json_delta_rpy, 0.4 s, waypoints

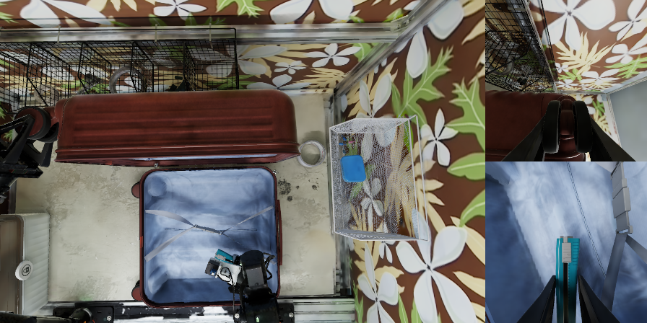R 199 -210 102, 16 38 -91, 93 -36 2, 30. L 548 108 483, 75 -66 -2, 2 0 100, 46. Camera 449 -241 933, 7 0 -100, -2 -100 0

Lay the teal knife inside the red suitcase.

{"right": {"position": {"x": -21.7, "y": 34.1, "z": -23.0}, "rotation": {"roll": 7.1, "pitch": -1.5, "yaw": 11.0}, "grip": 0.27}, "left": {"position": {"x": 4.3, "y": 13.9, "z": 2.1}, "rotation": {"roll": 0.4, "pitch": 0.0, "yaw": 3.0}, "grip": 0.02}}
